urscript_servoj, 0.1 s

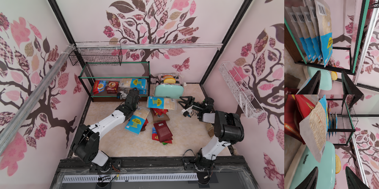R joints -13 101 40 54 -71 -97, 398 -236 178, 54 84 -3, 1 3 100, 54. L joints -34 88 61 8 -27 -95, 430 107 256, 96 -9 -28, 27 -10 96, 40. Camera -123 61 883, 64 0 -77, -2 -100 -1
servoj([-0.2236, 1.7648, 0.7033, 0.9364, -1.2305, -1.6909]) # right
rq_move(104) # right
servoj([-0.5879, 1.5335, 1.0722, 0.1329, -0.4763, -1.6545]) # left
rq_move(144) # left

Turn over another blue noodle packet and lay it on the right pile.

servoj([-0.2279, 1.7935, 0.6940, 1.0012, -1.2436, -1.6856]) # right
servoj([-0.5879, 1.5335, 1.0721, 0.1329, -0.4763, -1.6563]) # left
rq_move(143) # left
